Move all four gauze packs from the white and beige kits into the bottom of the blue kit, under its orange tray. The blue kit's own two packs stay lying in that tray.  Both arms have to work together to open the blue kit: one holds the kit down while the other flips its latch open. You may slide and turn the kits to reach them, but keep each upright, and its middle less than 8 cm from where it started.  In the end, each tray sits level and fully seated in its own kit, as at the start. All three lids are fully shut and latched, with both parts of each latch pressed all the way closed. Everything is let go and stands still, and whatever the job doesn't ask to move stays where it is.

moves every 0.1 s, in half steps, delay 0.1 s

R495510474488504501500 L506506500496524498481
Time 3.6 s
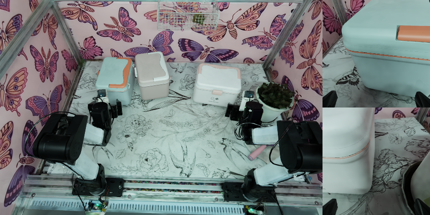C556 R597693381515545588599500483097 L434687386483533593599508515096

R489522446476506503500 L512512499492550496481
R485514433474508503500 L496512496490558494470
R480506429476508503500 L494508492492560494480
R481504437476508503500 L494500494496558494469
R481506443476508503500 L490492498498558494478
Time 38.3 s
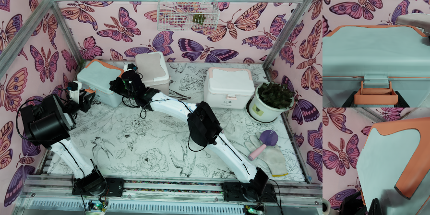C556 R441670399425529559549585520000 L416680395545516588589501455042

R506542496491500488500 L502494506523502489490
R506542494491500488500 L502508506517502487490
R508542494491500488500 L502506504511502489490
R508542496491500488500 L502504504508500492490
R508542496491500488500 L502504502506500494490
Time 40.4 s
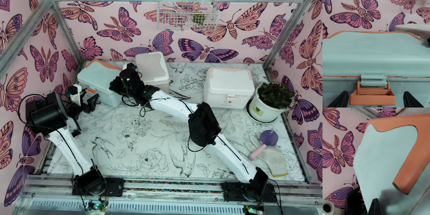C556 R441671398427537557554582517000 L417681396547504588588498453067

R518404491506500510500 L491462486494498498500
R525386487509502514500 L489450485494498500500
R541380476511502513500 L487448483492498502500
R552370467511502513500 L481456479488496505500
R564364463511502515500 L477460479486492507500
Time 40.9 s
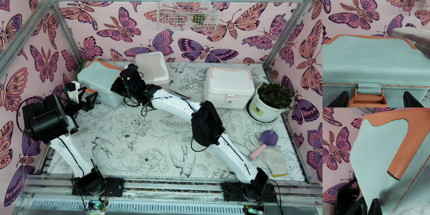C556 R445673394429544555560579513000 L417675395548508588588493453067

R564330465519502525500 L477464483484490509500
R570294467526502531500 L491468488481488511500
R575272468532502534500 L504472492479486511500
R583284484535500524500 L512482493475484511500
R592310497537498512500 L516490495469482512500
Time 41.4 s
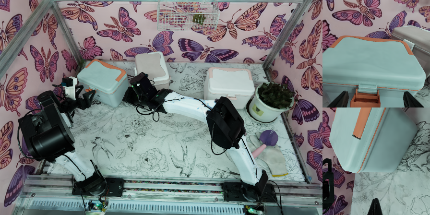C556 R460675381434556549568573509000 L418669392544518588590491457067

R593336527540498498500 L520490497465478514500
R601360551541498484500 L526486495463478518500
R602372575545498476500 L534486490461476520500
R602374585547496472500 L535490488457474520500
R597362597553496471500 L539490486455472520500
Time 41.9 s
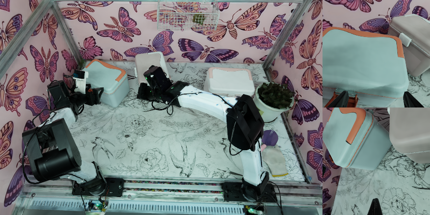C556 R478670384442564550580557519000 L428667392536539584593490465067

R595364603555498469500 L543486484453470520500
R595378607554498465500 L545480484453468520500
R595396609552498461500 L543478482451468520500
R596410611550500460500 L541480486451466520495
R596412611550500460500 L542488490449464521495
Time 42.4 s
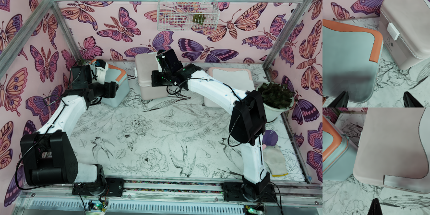C556 R496665400458569558591528532000 L446662392525564573596493473067

R583408610551502469500 L561504509449470521467
R574400613551504479500 L575508524453474520469
R559418599544506492500 L568510535463478520460
R548436586536506500500 L550512536471480517466
R535436568532508506500 L521508527479482513479
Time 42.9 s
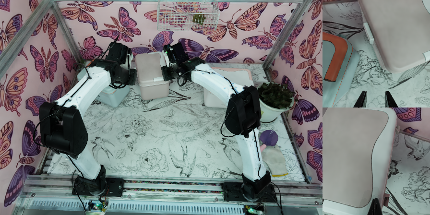C556 R510670415473572564593501537000 L468662399514582555598496480011

R527432561531508511500 L505500524487484511500
R518426549529508513500 L491492510494488508500
R512414543529508515500 L482488503498490506500
R508402540531506517500 L482488497500494506500
R506398538531506517500 L482486501500494506500
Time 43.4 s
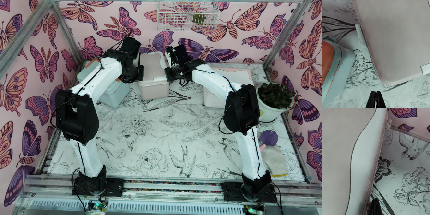C556 R514675419476573564593498537000 L472665403508587549599498485000

R506398538531508517500 L484484503502494504500
R506398538531508517500 L484484503502494504500
R506400534529508517500 L486488503502496504500
R503406528527506515500 L488492501
R501414520523504513500 L494494500
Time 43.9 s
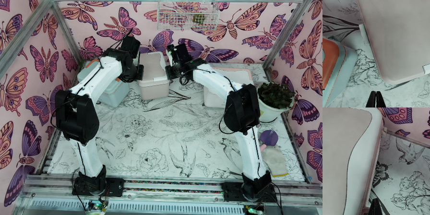C556 R514673422476570568593498536000 L471664403506587549599500487000

R497428512519502511500 L498494500
R496456506510502508500 L500494500
R496486504 L500496502
R498508502
R498514498
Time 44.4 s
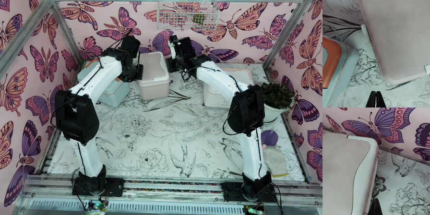C556 R514661424473560575594500534000 L470663403505587549599501488000

R498516498
R498516498
R498516498
R500518498
R500520498
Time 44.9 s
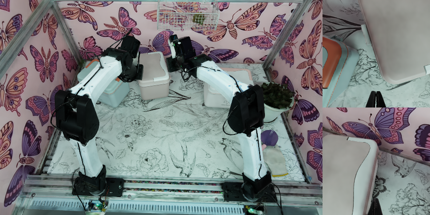C556 R514660424473560575594500534000 L470663403505587549599501488000

R500518500
R500518500
R500516500
R498514500
R500510500
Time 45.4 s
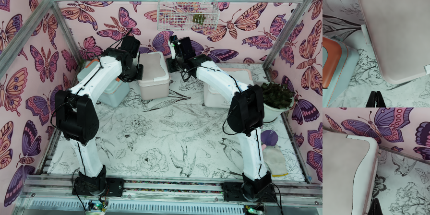C556 R514662424473561574594500534000 L470663403505587549599501488000

R500506500
hold
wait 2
R493528512 L503526512502500498500
R487556527502500500500 L503552522506502498500
R485562531 L503564522
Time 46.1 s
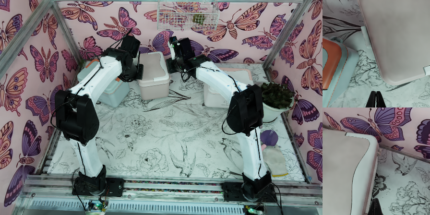C556 R514664425474562574594500534000 L470664404506586550599501488000

R487552529 L499562518
R491532520 L499548518500500500500
R495518520506502502500 L497552512496500500500
R482510509504492502500 L490554502490490502500
R470510499502482500500 L484550497488478503500
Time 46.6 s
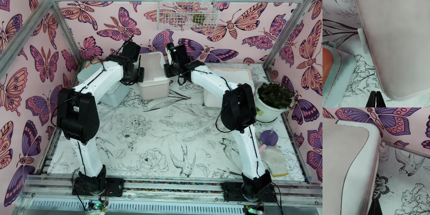C556 R512675428474563573594500534000 L471670407507585553599500488000

R480504505502468500500 L511540489490468502500
R495496514502458500500 L539532482490462502500
R513490529502456502500 L563526481490460504500
R528492537500456502500 L571522482492460504500
R526496535500462500500 L566522489494464502500
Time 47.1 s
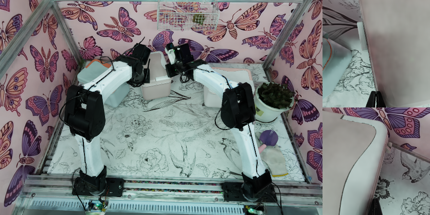C556 R513676432464563568588499547000 L477673406498586551600500504000

R517500529500464500500 L556522493494470502500
R505498518502472500500 L540522498494476502500
R497496512502476502500 L530520501496482502500
R490498500500482502500 L516522495496488502500
R490496496500486502500 L508522494496494504500
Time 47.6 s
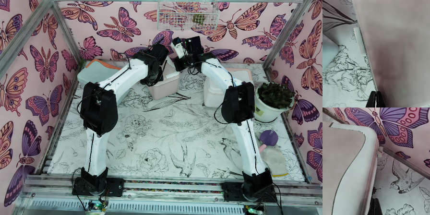C556 R519676440455562564582499558000 L487673407492586551598498518000

R490498492500490500500 L504522494494496504500
R494498492500492500500 L504522494494498504500
R494498494500492502500 L504522494494498504500
R494496494500492502500 L504522494494500504500
R494496496500494502500 L504520494496500504500
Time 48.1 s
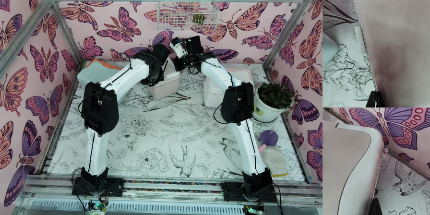C556 R518676439453562563580499561000 L488673407491586550598498520000

R498498498 L504516496
L504510496
L504510496
L504510496
L504508496
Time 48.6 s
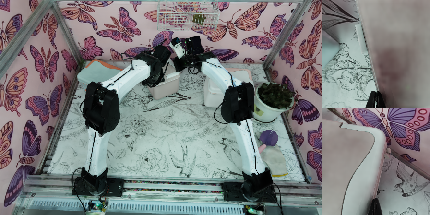C556 R518676439451562561578500562000 L488674406489586550598500521000

L504508498
L504508498
L502508498
L502508498
L502504498
L500496502
L500492504
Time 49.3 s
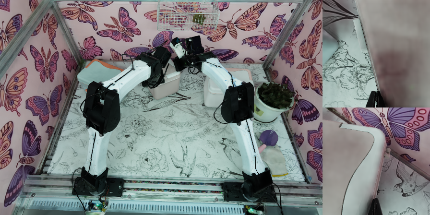C556 R518676439451562561578500562000 L488676406489587548598501520000

L500492504
L500492504
L500492502
L500492502
L500492502
L500492502
R514474495504500500500 L502476492502504500500
R527448489506502502500 L503458482500508500500
R545424480512506503500 L501444472502522500500
R559396473518510505500 L498428466506534498500
R564388463524516507500 L488420457508548498500
R564396455526520509500 L476422453510558500500
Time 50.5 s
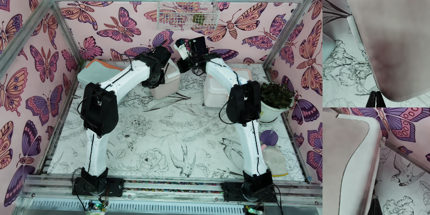C556 R524674435453563562580501560000 L490673402495587548599500510000

R565422445524524507500 L459436448510570502500
R569440443524528507500 L445450447508576502500
R579446436524532507500 L438460451508580502500
R589444430524536509500 L442460453512584499500
R594436423528538509500 L452466460514584499514
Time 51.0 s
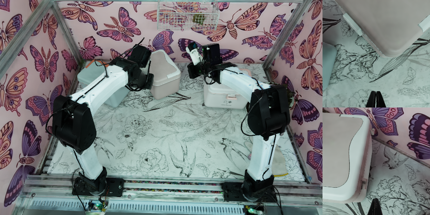C556 R536667420460558571586498551000 L482665392518586547595497469000

R598430421531540511500 L456470466514582499505
R602436423533542510514 L465476484514574499505
R608444425533546510506 L466484494512568499500
R610460425533548510511 L474494507508558500513
R612472422533550510507 L481502527506550500511
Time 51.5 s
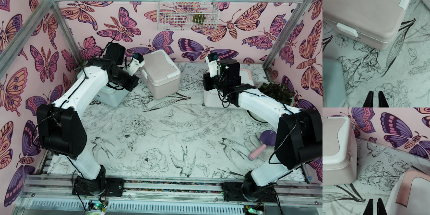C556 R554662401474548584595497531008 L474661390538583542575499433008

R614484422533550510520 L494518550502542500520
R616492422533550510514 L503532562498538500515
R611496427533548510520 L505536566496532500520
R605496427533544510514 L507536566496530498513
R582500456528534507511 L505530562496526498517
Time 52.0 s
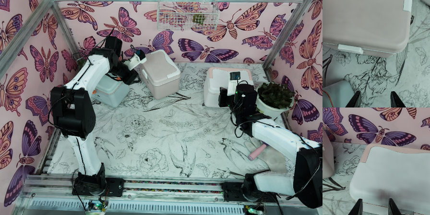C556 R574665384496536593600498505037 L475667404547582533557501418038

R563506481522526505505 L503528562496522498511
R540512506514518503500 L501522552496518498515
R527522515508512502500 L496520542496516498510
R521522513504510502500 L493514526496510498506
R518520509502508502500 L491508518496508498500
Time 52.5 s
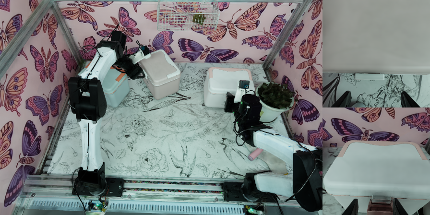C556 R582670382506530595600499494045 L478673419551581529546502411061

R514508501504508502500 L488504503494504498500
R512500497504506502500 L486502497494502498500
R510496496506506502500 L485504489492500498500
R510496494506506502500 L483504489494500498500
R510496494504506502500 L484502491494500498500
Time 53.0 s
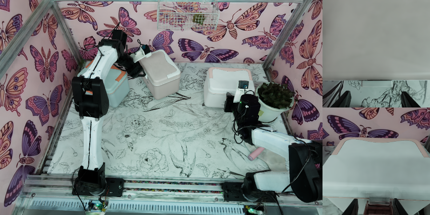C556 R583672383507531595600499493045 L478673422552581528544503410061

R510500494504506500500 L486504491494500498500
R510500494 L488502491494500498500
R508500494 L494502492
R506496498 L500500494
R502494498
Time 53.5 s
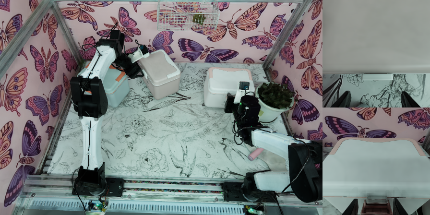C556 R584672383509530595600499491045 L476673421552581526545501410061

R500494500
R500496500
hold
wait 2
R500488510508498500500
R501478520518500501500
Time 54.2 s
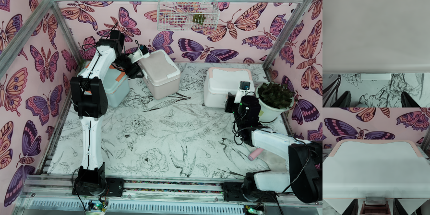C556 R584671383510528595599500490045 L476674420552581526544500410061

R501482524518500499495 L504504508
R501498526514500499495 L509508512504498500500
R503510516508500498500 L511516513
R502518508506500498500 L513524511
R500524500 L512530507
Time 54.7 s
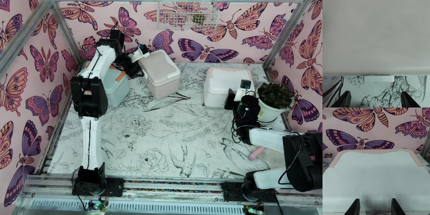C556 R585670386510520597599502489041 L477673422553580528544502410061

R500528496500498496500 L514536505496496502500
R498528498 L516538505496496502500
R498526502496498496500 L516538507496496502500
R498522508496498496500 L514542503494496502500
R500516510496498496500 L512542503494496504500
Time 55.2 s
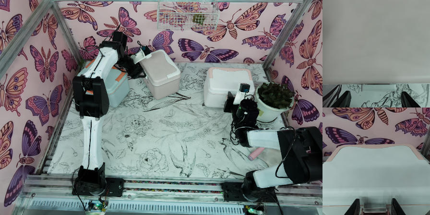C556 R585673385510519598599502489041 L479676423553580528544502410061

R500512510 L508536500494496504500
R500510508 L504530500496494504500
R498508508 L502524500496494504500
R496508508 L502520500498496504500
R496508508 L502512502
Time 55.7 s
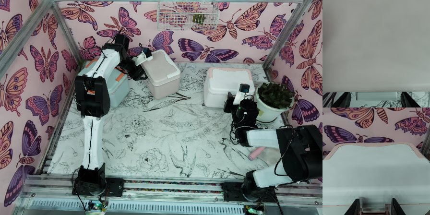C556 R585674386511520597599502489041 L480680423553580527545500410061

R496508508 L502512502
R498504506 L500510500
R498498506 L500508500
R498498506 L500504500
R498498504
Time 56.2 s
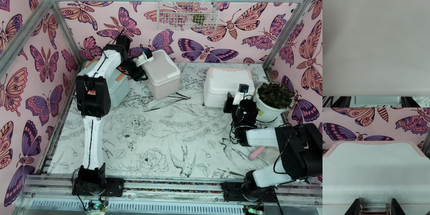C556 R585675386511521597599500489041 L481681423551581527546501411061

hold
hold
hold
R500502500498500500460 L500498500500500498460
R500502500498500500460 L500498500500500498460
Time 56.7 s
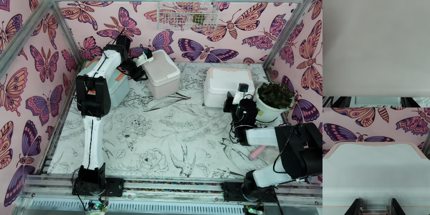C556 R585675386510520597599500489029 L481681423551582527546501411052

R500500500500500500483 L500498500500500498460
L500498500500500500460
L500498500500500500460
L500498500500500500460
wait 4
R500500498500500500540 L496492500504478498490
R500500498500500500540 L492486500508456496490
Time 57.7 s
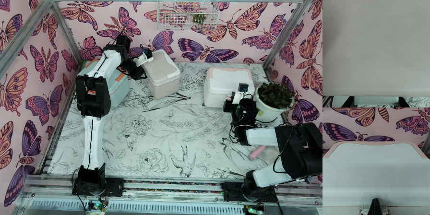C556 R585675387510521597599500489008 L481681423551581527546501411042

R500500498500500500527 L489488479506442498490
L488488463502438500490
L486490453500436500490
L485492447500434500490
L485492445498434500490
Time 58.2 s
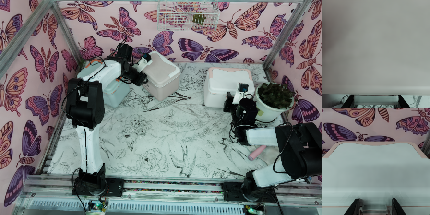C556 R585675387510521597599500489042 L480681415543580542569501428042

L487494443498434500490
L489504430492440504490
L490514416486448507490
L488518420475462511490
L484522425467472516490
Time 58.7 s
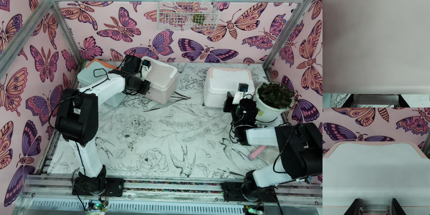C556 R585675387510521597599500489042 L481681402527581551588501453042

L481520439457482520490
L477516445451488522490
L478516453447492525490
L478512457447494525490
L476508455447494525490
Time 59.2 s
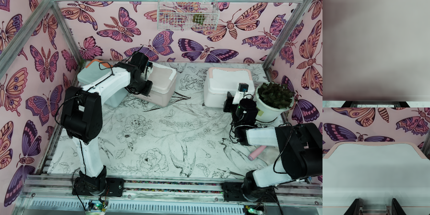C556 R585675386510521597599500489042 L481681397516592536591501459042

L476504453447494525490
L478500457449494523490
L478496461451494522490
L487490479465494518490
L494486498477494511490
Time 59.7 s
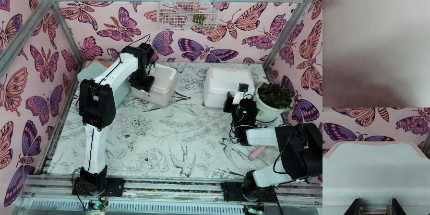C556 R585675386510521597599500489042 L481681396505599512591501459042

L503482518496496504490
L508478536512496497490
L505476526524498493490
L503472522531498488490
R500506500498500500500 L503464518541498484490
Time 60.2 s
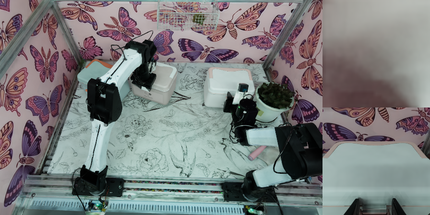C556 R585675386510521597599500489042 L482681398504599510592501461042

R502512498494500500500 L501458518545498482490
R502512496492500500500 L501456514549498482490
R500512494490500500500 L501456512549498482490
R500506494490500500500 L501454512549498482490
R500504494490500500500 L499456514549498482490
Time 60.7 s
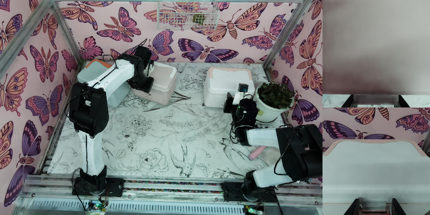C556 R585676386510523597599499489042 L482680397513594531592501461042

R500500494488500501500 L499460512545498482490
R500498494488500501500 L496464508543498484490
R498492496490502502500 L496470504537498486490
R498488498490502502500 L496476502531498488490
R498478504496502504500 L496482500524498491490
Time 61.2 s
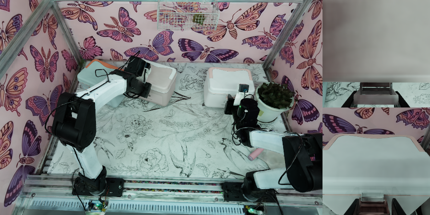C556 R585676383510529595599498490042 L481680395521584550592500461042

R496468506 L494488496516498495490
R496474508 L494488496510498498490
R496480508 L494488496506498498490
R496488508 L492488498
R496490508 L492488496
